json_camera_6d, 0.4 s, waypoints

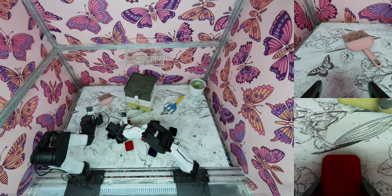R -155 203 971, 2 -12 99, 100 0 -2, 55. L -379 121 950, -18 -47 86, 98 -11 15, 68. Camera 895, -2 -63 -78
{"right": {"position": [-0.155, 0.203, 0.971], "rotation": [-0.002, -0.992, -0.124, 1.000, 0.000, -0.020], "gripper": 0.055}, "left": {"position": [-0.379, 0.121, 0.950], "rotation": [-0.026, -0.873, -0.487, 0.983, -0.110, 0.145], "gripper": 0.068}}

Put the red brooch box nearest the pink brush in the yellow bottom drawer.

{"right": {"position": [-0.140, 0.182, 0.929], "rotation": [-0.008, -0.994, -0.110, 0.999, -0.003, -0.047], "gripper": 0.051}, "left": {"position": [-0.360, 0.119, 0.952], "rotation": [-0.025, -0.868, -0.495, 0.987, -0.099, 0.125], "gripper": 0.059}}
